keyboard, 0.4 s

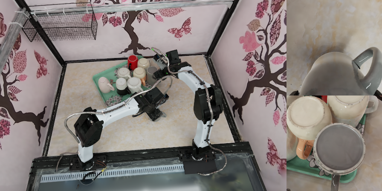R 86 806 620, -44 77 46, 73 1 68, 92. L 51 849 374, 31 93 22, 57 1 -82, 73. Camera 956, -2 87 49, 100 2 0

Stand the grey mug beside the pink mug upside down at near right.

L> d1 f5 x41
